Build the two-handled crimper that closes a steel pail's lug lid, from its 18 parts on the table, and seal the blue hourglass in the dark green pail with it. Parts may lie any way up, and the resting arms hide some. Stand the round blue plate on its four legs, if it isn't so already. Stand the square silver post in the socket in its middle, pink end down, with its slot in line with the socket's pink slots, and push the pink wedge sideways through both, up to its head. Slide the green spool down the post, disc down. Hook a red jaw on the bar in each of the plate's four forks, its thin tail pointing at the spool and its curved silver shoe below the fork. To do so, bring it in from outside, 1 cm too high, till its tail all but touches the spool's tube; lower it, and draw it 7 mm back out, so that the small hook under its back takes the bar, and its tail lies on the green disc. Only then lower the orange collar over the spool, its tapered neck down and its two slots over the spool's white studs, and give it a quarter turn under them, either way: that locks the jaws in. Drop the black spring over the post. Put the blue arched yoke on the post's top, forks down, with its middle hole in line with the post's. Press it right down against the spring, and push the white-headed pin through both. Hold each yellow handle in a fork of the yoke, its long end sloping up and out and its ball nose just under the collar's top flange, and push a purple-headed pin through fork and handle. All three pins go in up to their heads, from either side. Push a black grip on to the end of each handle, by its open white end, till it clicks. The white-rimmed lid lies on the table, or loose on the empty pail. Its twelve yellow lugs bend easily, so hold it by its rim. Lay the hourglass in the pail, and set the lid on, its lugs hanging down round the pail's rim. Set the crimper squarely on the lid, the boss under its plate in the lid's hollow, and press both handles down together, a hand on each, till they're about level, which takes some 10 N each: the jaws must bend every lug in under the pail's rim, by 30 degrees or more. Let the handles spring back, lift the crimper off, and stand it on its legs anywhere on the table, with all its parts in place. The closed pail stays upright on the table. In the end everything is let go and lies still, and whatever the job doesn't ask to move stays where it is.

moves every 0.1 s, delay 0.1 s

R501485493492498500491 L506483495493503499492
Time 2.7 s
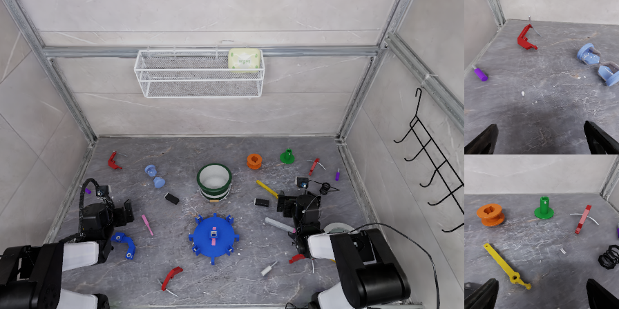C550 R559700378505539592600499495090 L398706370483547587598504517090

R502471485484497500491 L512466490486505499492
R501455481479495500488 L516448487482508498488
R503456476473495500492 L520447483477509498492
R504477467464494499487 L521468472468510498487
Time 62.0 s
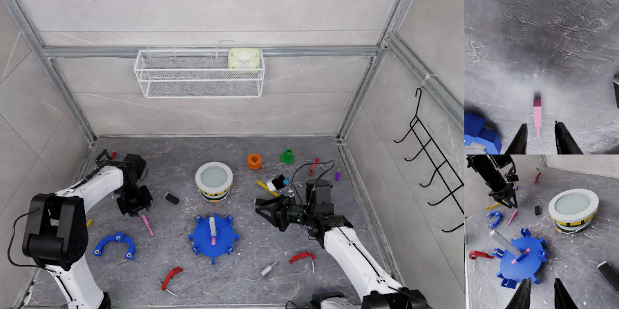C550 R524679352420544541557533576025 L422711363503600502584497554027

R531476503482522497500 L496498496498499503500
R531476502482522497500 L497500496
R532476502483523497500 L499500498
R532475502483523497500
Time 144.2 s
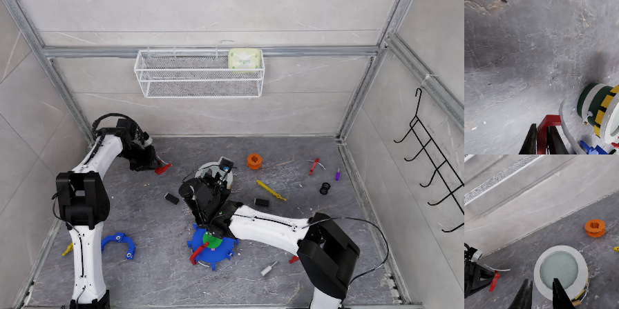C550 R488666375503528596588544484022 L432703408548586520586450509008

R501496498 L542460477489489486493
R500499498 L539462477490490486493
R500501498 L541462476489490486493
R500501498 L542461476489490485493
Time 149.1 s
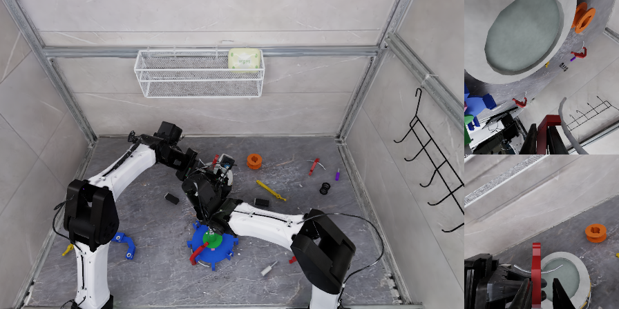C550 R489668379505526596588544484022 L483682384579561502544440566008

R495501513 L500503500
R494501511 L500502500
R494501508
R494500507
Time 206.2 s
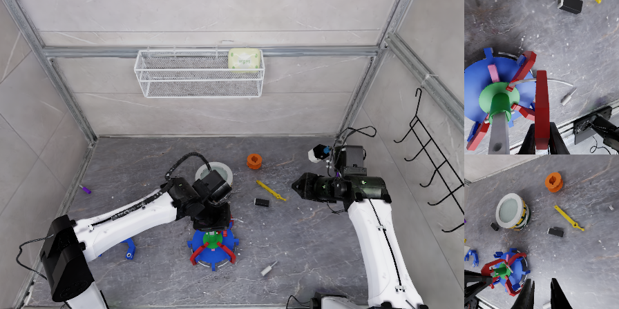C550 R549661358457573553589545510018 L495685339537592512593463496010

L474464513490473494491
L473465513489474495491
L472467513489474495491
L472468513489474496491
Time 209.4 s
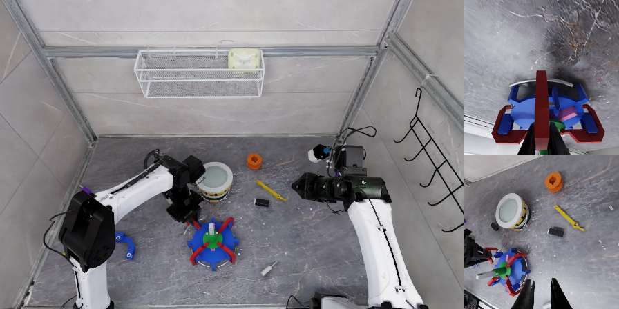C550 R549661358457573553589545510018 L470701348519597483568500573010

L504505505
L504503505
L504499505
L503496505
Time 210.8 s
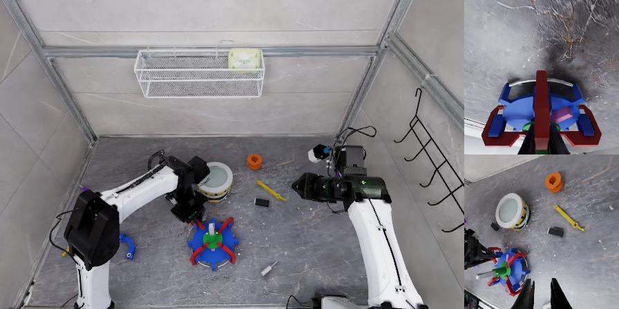C550 R549661358457573553589545510018 L473702349519597483567500574010

hold
hold
L503501497
L506501494
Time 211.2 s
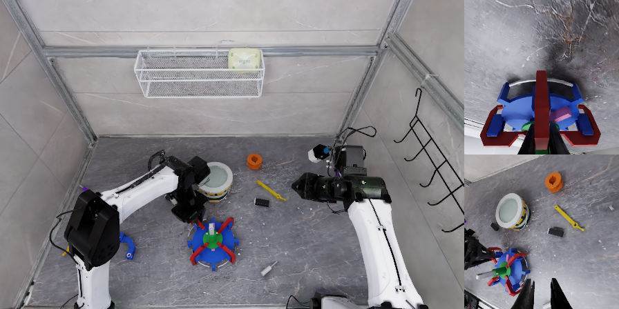C550 R549661358457573553589545510018 L473702349519597484567499574010

L506501494
L506501493
L505502493
L505502493
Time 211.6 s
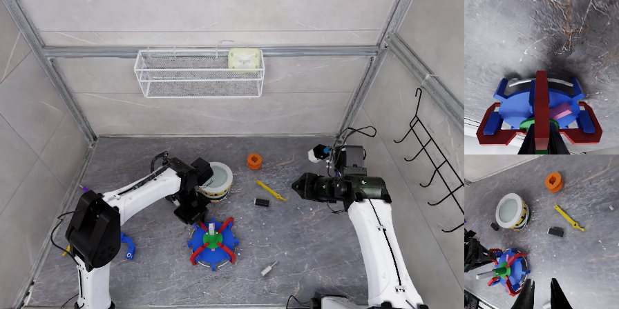C550 R549661358457573553589545510018 L476702347519597484567499574010

L503502494
L501502496
L499502497
L500504496
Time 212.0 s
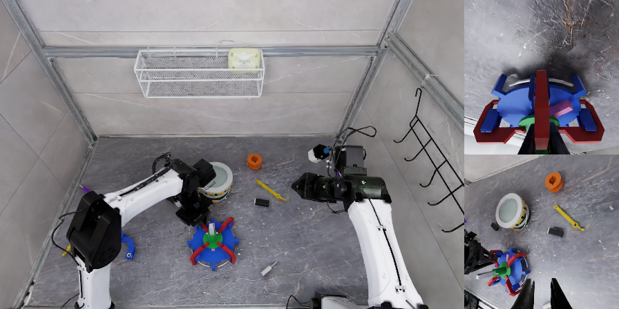C550 R549661358457573553589545510018 L477702346519597484567499574010

L502506495
L502506495
L501504496
L500503498
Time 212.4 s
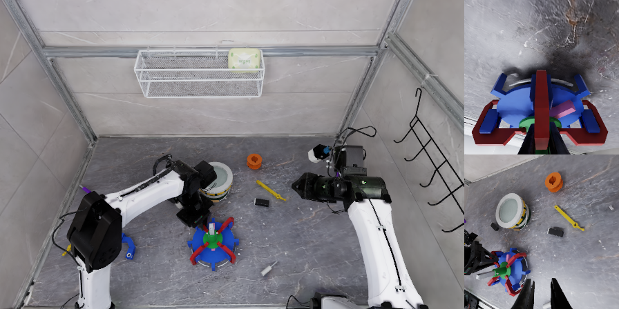C550 R549661358457573553589545510018 L478703345519597483567500574010

L499502499
L499502499
L499502499
hold
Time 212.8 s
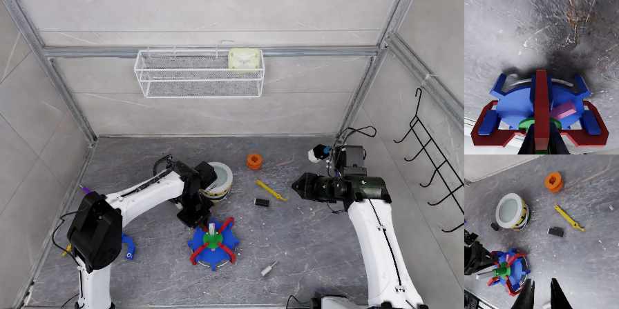C550 R549661358457573553589545510018 L478704345519597483567500574010

hold
hold
L499498499
L499498499
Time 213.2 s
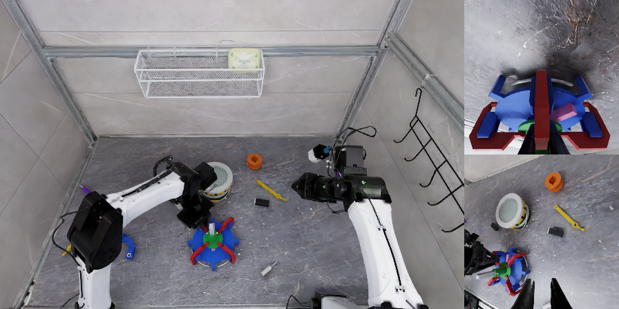C550 R549661358457573553589545510018 L478705345519597483567500574010

L499498499
L499498499
L499500499499501499491
L499502500
L499505499498501498491
L499506499498501498491
L499505500498501498491
L499503500
L499502500
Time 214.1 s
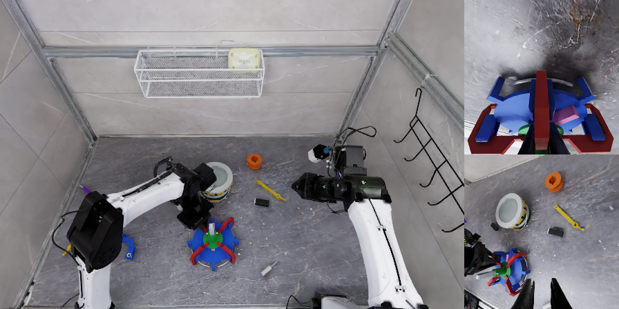C550 R549661358457573553589545510018 L478706345520596482567499574010

L499502500
L499502500
L499502500
L499502500
L499502500
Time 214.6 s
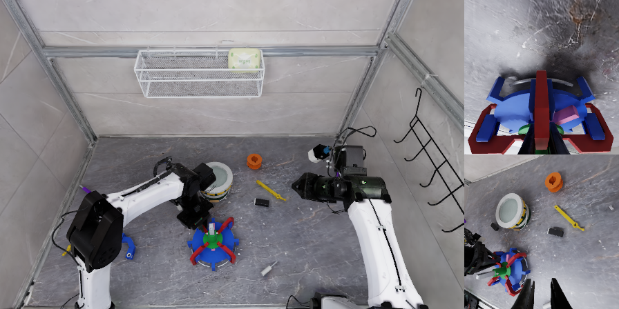C550 R549661358457573553589545510018 L478706345521596482568499574010

L499502500
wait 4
L499504501
L499506501
L499505501
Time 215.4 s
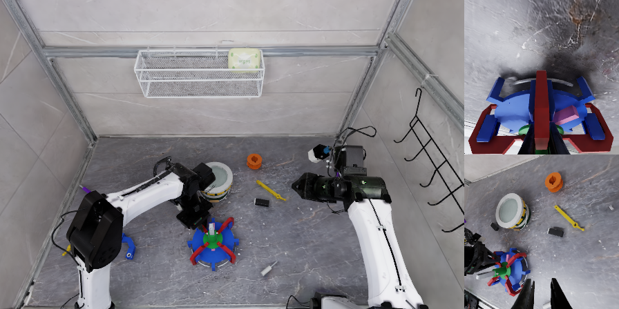C550 R549661358457573553589545510018 L477706345521596482568499573010

L500504501
L498503502
L497503503
L495502504
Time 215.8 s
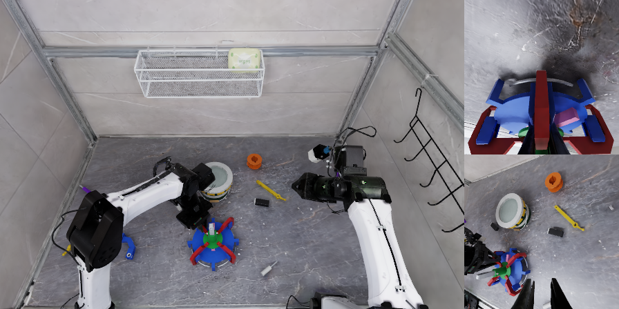C550 R549661358457573553589545510018 L477706345521596482568499573010

L495502505
L496502503
L498502502
L499502501
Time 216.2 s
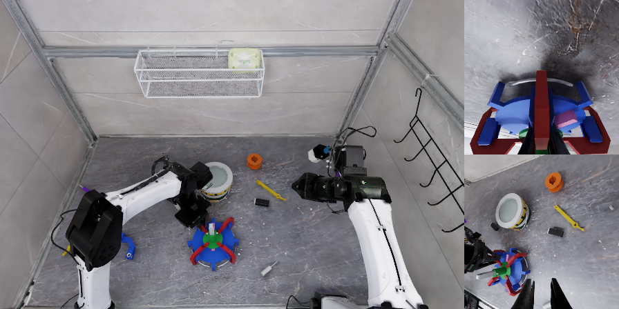C550 R549661358457573553589545510018 L476706346522596481568499574010

L499502501
L499502501
L499502501
L499502501
L499502501
L499502501
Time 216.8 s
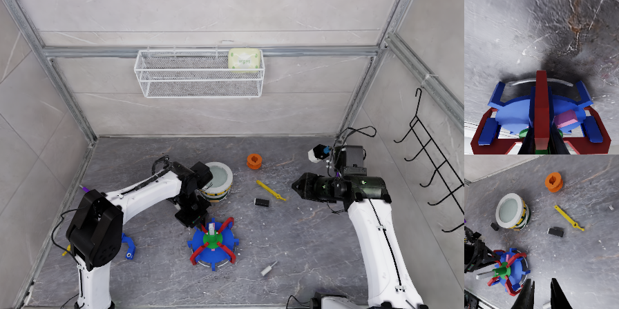C550 R549661358457573553589545510018 L476706346522596481568499573010

L499502501
L499502501
L499502501
L499502501
R495508512500500497508 L499502501500500501514
R491516524500500495508 L499502501500500501509
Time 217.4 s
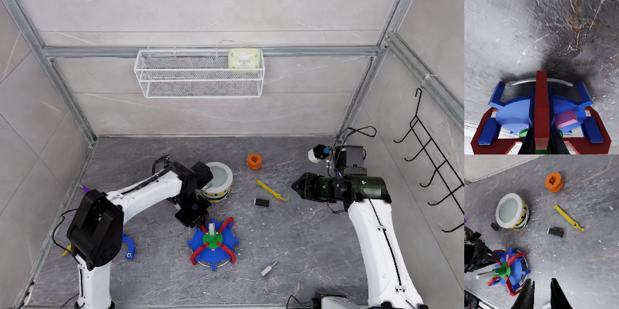C550 R549661358457574552589545510020 L476706346522596481568499573010

R489523535500501493505 L499501501500500500507
R494517529501502494500 L500497501
R496515531502503493509 L497487502
R495514534503503493509 L495478504
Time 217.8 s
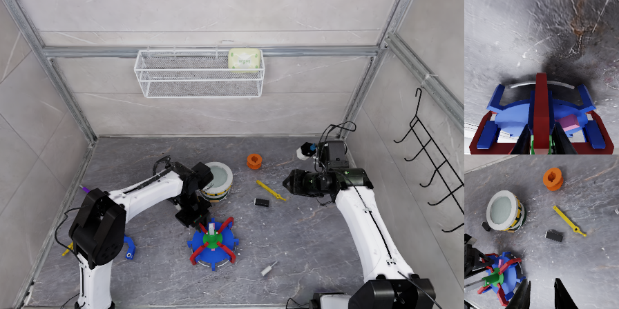C550 R545668365460577549591540511027 L476708346521596480568501573020

R491518540503503492505 L494469505
R494511533504503494500 L496472503
R495506536506503493509 L496470500
R494503540507503493509 L495467498501502499500
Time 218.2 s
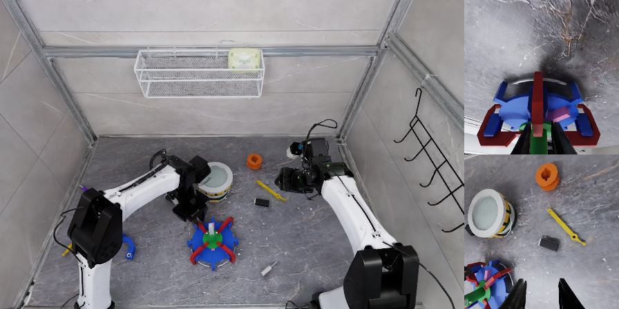C550 R542677373466582546594534509036 L474703349520596481567501574019

R490508546506502492505 L494461500502502498500
R493507536505502494500 L496467499502502498500
R494508535505502494509 L489470497505504497500
R493507537505503493509 L484471496510507497500
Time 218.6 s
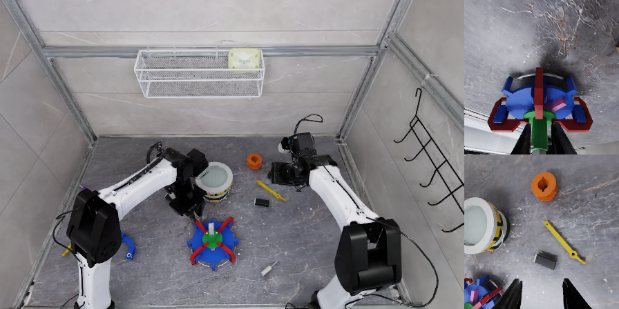C550 R539682383471583547596527510044 L472697351519596481568501573019

R489509544505502492505 L479468497514509496500
R491507535505502494500 L485470498513507495500
R493509533504502494509 L487472501514508495500
R494509536504503493509 L486476503515509495500
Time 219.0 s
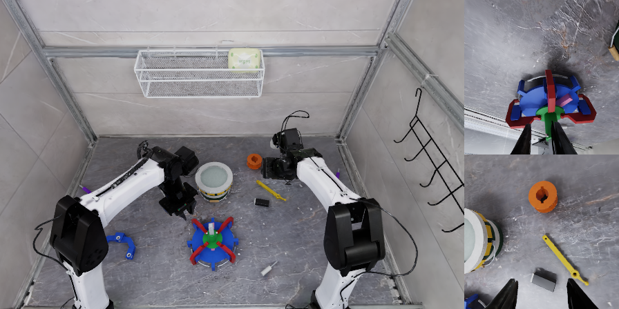C550 R536688392476585547597521511053 L465691350518598488573495569019

R490512544505502492505 L482476503517511495500
R492510533504502494500 L487477503515509495500
R492512531503502493509 L489474505516509494500
R492511534503502493509 L488475505517510494500
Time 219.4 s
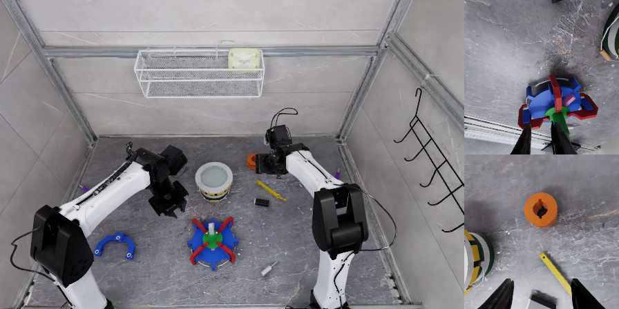C550 R533694402482586548598515510061 L459688350518598497578487562019

R489513542504502492505 L484476504518511495500
R492513530502501493500 L488477504516509495500
R494516527501501492509 L490475505517510495500
R494516530501501492509 L489476505517511495500
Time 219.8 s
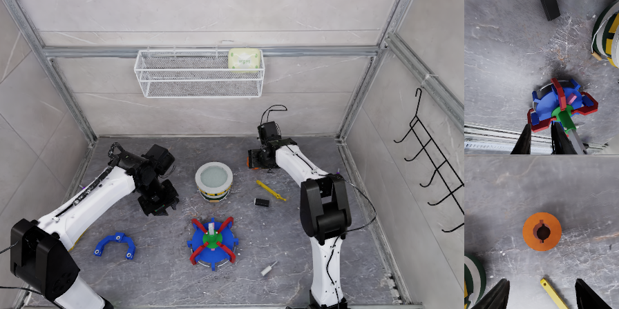C550 R529699412487586549599510510070 L453684351520598507582480554019

R491518537501501491505 L484475505519512495500
R493517526500501492500 L489476505516509495500
R497512510499501493500 L486472506520512495500
R502505500499501495500 L482470507523514494500
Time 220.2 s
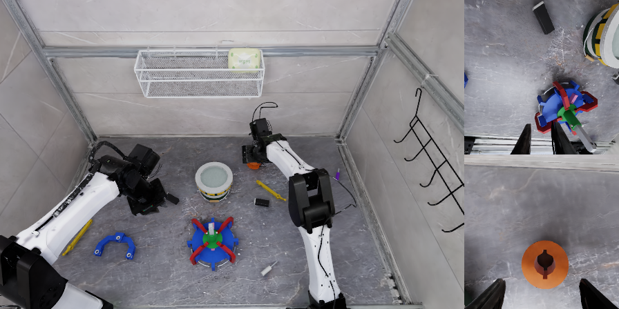C550 R526704422492586551599504509076 L447680351522596516585473545019

R503498501500500496500 L474467507527517494500
R502498502 L473461508529519493500
R502498502 L479461509529520494500
R501498502 L486465508527520494500
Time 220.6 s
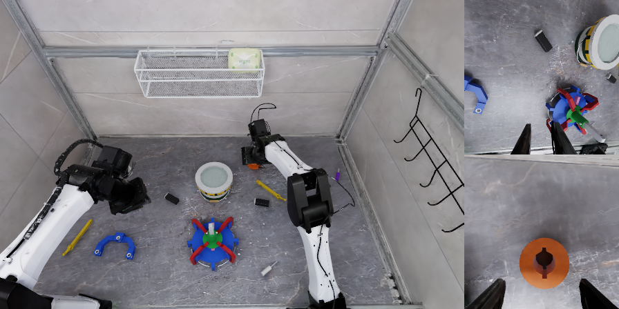C550 R526705422493586550600502509076 L434674352525591532588465531019

R501499502 L492470507524519495500
L500476506519516495500
R500503500 L503476506518514495500
R499504499 L504476505517513495500
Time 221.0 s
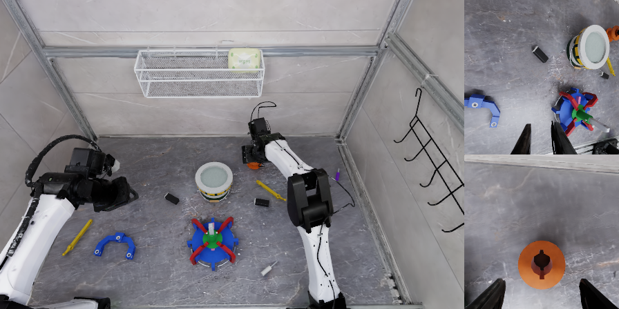C550 R526704422495586551600500509076 L428670354531586541591460515019

R499503499 L501476504516511495500
L502475504516510496500
L503476504516510496500
L504477504515509496500
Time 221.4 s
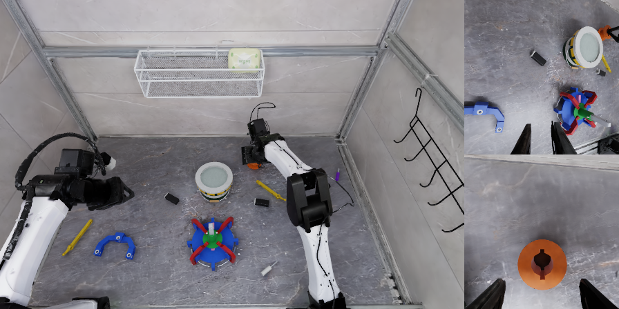C550 R526705422495586550600500510076 L425668354534583545591459507019

L503477504515509495500
L504477503515508496500
L506479503514507496500
L509480502512507496500
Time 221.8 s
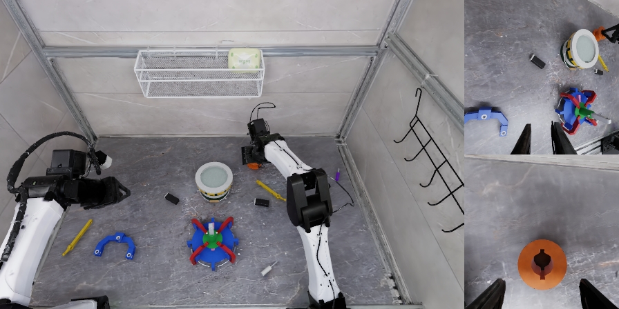C550 R526705422495586550600500510076 L423666355537580547591458502019

L510481503511506496500
L509481503510505496500
L509482503510504497500
L508482503510504497500
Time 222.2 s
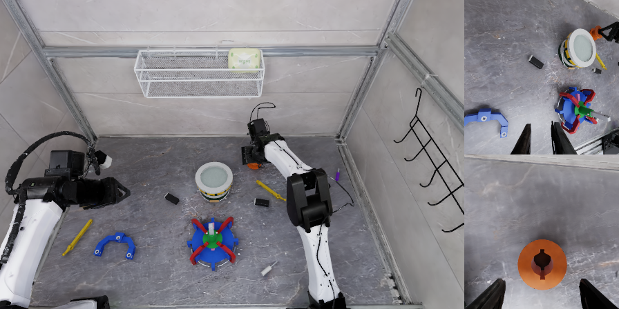C550 R526705422495586550600500510076 L423666354538579548590457499019

L507484503509503497500
L506489502506502498500
L504495502503501499500
L502500501
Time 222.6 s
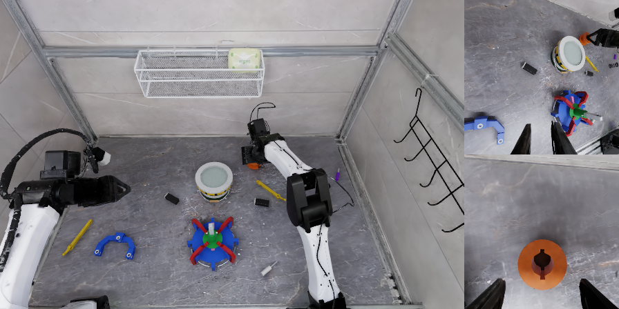C550 R526705422495586550600500510076 L424661355541574553589455493019

hold
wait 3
R500506504500498500500
R500512508500496500500
R500516510500495500500
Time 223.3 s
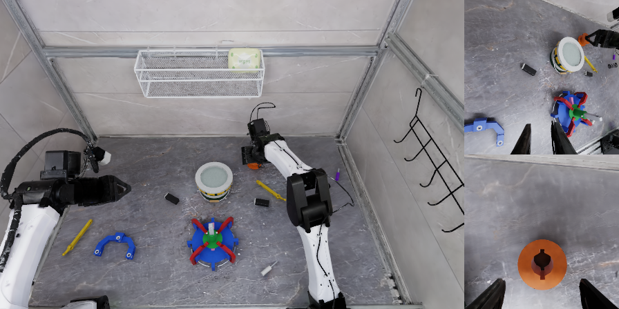C550 R526705422495586550599499510076 L425661356541573554589455492019

R499515511500495501500
R499509511501495501500
R500503512503497501500
R501501513503498501500
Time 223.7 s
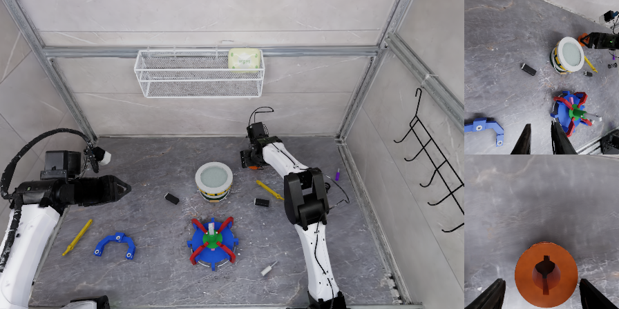C550 R525711423494588548599499515076 L425661356541573554589455493019

R501502512503498501500
R501505512502498501500
R502505510
R503502509
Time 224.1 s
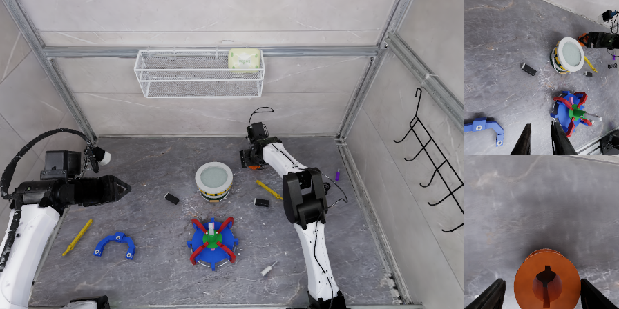C550 R525713425493587549599499517076 L425661356541573554589455493019

R503499507
R502497506
R502497506
R502498505
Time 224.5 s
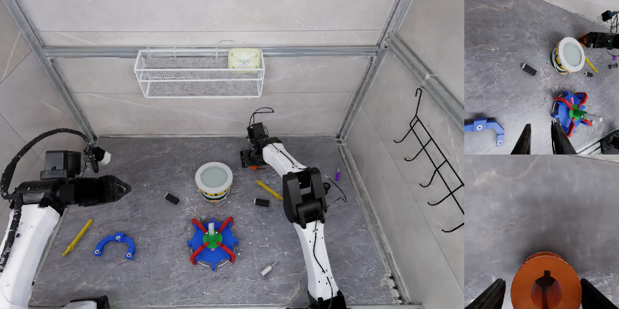C550 R525713426492587549599499517076 L424661356541574554589455493019

R501499503
hold
hold
hold
